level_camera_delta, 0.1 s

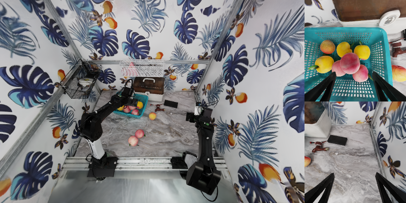R 317 689 424, 5 66 75, 100 1 -8, 93. L -186 728 583, 9 82 57, 98 3 -20, 84. Camera 895, 0 78 63, 100 0 0

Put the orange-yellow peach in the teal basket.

R500500500500500500501 L559493460503474496501
